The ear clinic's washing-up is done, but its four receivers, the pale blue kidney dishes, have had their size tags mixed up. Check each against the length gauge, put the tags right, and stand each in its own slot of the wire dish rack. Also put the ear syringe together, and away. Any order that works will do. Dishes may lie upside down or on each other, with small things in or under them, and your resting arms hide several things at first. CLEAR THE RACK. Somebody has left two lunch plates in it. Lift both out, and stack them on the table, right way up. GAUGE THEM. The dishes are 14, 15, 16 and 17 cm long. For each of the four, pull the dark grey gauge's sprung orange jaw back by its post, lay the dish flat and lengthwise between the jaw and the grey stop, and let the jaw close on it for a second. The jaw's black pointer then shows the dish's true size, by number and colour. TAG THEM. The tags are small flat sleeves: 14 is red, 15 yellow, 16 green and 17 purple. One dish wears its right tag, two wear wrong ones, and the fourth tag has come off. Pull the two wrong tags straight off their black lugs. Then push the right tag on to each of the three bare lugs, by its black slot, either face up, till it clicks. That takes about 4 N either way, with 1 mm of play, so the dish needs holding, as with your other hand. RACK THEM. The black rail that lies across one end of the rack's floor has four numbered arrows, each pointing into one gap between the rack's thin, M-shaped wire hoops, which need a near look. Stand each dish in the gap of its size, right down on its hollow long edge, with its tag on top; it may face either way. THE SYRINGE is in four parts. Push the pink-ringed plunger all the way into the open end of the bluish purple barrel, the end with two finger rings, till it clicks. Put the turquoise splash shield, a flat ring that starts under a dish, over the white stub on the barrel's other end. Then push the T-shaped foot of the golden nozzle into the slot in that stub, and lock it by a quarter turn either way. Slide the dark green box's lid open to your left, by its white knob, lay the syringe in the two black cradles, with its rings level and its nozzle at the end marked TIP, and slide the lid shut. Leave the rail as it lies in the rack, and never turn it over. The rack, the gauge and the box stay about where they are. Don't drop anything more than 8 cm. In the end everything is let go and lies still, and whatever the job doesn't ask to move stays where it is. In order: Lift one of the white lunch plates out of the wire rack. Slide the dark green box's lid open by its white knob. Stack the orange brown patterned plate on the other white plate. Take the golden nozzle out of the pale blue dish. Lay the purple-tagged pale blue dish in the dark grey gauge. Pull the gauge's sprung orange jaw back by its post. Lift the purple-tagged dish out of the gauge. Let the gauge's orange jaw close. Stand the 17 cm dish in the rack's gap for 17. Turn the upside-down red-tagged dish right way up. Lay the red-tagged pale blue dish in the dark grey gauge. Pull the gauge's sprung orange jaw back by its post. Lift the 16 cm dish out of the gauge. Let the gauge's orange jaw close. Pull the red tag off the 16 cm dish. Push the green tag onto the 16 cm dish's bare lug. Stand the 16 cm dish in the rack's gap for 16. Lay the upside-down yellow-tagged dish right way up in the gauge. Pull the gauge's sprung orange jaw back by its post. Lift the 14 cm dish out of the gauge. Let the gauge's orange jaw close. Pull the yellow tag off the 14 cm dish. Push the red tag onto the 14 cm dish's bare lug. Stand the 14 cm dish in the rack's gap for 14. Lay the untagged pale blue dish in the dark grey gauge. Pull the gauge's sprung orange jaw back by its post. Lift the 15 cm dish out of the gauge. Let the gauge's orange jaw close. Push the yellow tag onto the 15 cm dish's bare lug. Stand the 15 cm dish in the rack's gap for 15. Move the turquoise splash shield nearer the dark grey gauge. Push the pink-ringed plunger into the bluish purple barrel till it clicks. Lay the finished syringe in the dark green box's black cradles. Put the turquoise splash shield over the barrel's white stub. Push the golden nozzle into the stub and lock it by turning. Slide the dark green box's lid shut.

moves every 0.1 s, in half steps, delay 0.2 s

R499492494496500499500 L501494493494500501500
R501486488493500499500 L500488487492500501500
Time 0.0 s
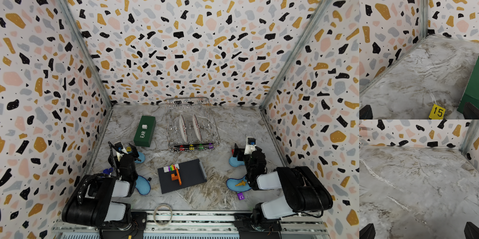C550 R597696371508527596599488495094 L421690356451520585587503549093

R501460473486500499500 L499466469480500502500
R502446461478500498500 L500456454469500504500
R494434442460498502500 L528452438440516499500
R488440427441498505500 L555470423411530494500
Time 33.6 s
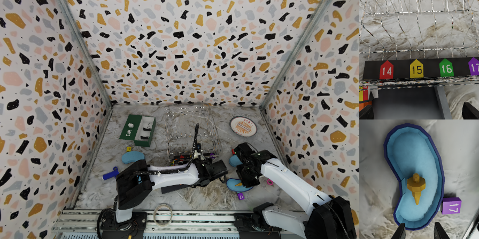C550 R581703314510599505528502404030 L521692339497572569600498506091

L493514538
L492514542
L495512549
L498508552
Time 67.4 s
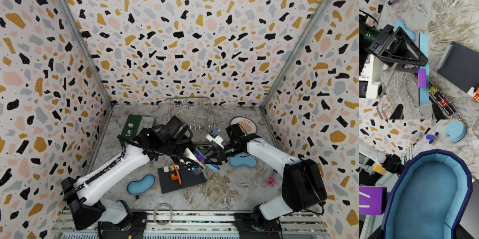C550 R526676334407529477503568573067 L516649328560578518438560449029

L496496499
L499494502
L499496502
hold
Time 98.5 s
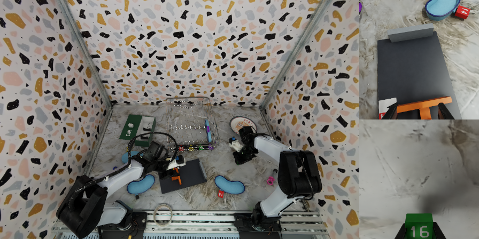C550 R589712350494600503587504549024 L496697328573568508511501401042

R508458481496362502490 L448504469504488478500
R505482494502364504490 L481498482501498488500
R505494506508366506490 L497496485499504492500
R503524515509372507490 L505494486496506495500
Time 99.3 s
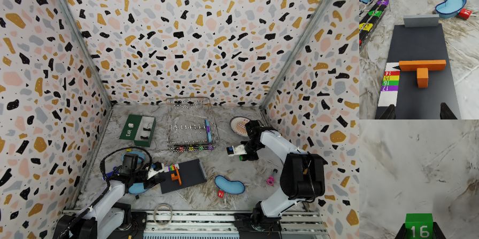C550 R589707353493600497488502599024 L481698323581554522525503403046

R497510500499488504490 L503498492
R496502499499494504490 L501498496
R495500496499496504490
R496500495
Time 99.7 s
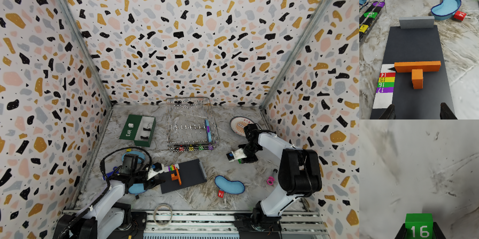C550 R589712353494600495474503597024 L481698322582553520523501403046

R496500492496498505490
R498500493
R499500492
R499500492
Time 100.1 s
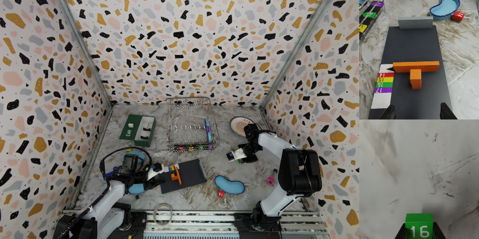C550 R588712353492600496473502596024 L481698321582553519523500403046

R499500494
R501500496
hold
hold
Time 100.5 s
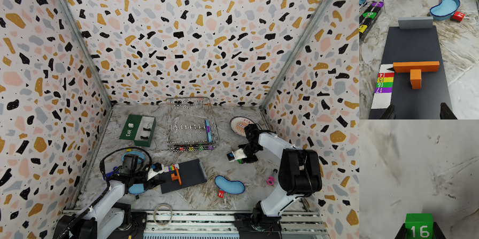C550 R588712352491599495473503596024 L481698321582553519523500403046

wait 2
R500508503
R501516506
R501528508503500500490
R500536513
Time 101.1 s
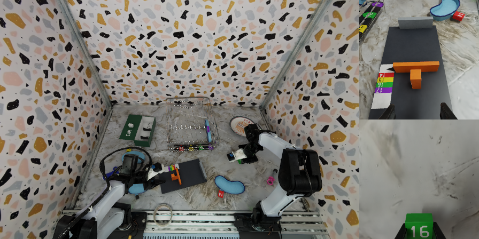C550 R588713352491599494473504596024 L481698321582553519523500403046

R499536507
R501530506503500500490
R501518506
R500510510
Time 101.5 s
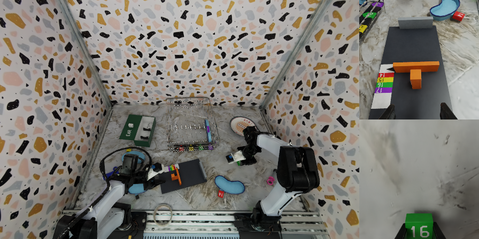C550 R588718351491599492473505596024 L481698321582553519523500403046

R500504510
R499502507
R501502506
R501502506
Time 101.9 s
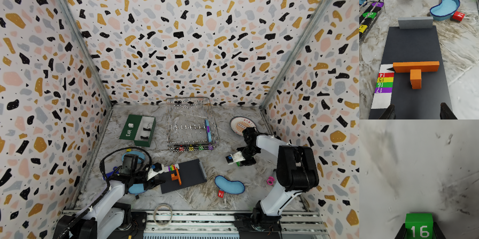C550 R588719351491599493473505596024 L481698321582553519523500403046

R499502504503500500517
R500502503503500500517
R500502500501500498512
hold
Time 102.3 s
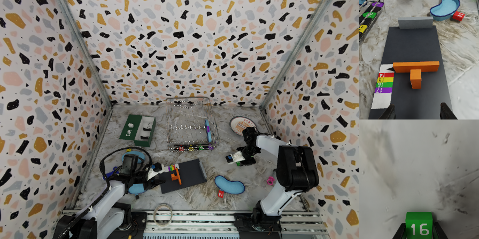C550 R588719352491599494473503596034 L481698321582553519523500403046

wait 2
R501482496498500499500
R502464491
R491430463494510511509
R478398440494520521509
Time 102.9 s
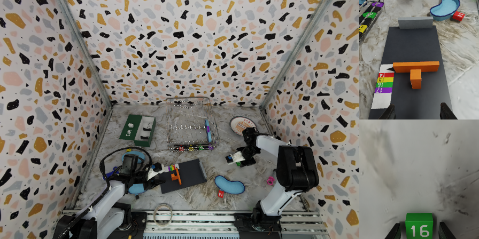C550 R588720351491599493473504596040 L481698321582553519523500403046

R446394403497542543525
R423412367495558562520
R411438344490564571528
R410448349488564574518
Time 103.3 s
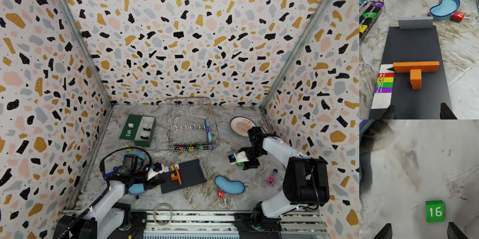C550 R585707343480598496483500598063 L481698321582553519523500403046

R437462398497546553515
R465476435501528531506
R481486470499514517500
R487492487497508510500
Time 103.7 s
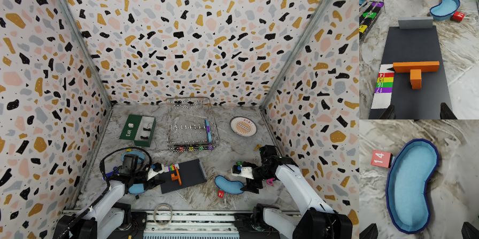C550 R576701321455589506510499599089 L481698321582553519523500403046

R489494494497506508500
R491494498499504507500
R491494498499502507500
R491496498499502507500
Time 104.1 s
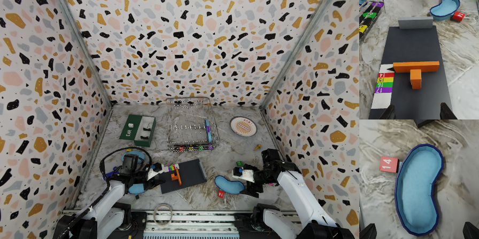C550 R575700318453588508514499599091 L481698321582553519523500403046

R493496499498502506500
R496496499
hold
hold
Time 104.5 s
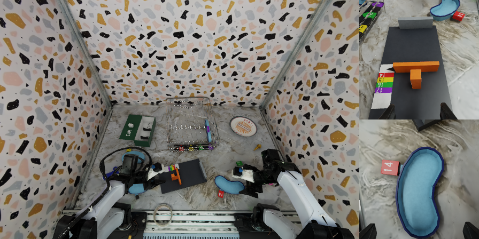C550 R574700318451587508515500599091 L481698321582553519523500403046

hold
hold
R494508508503504500500
R486518512503510500500
R468542521504520501500
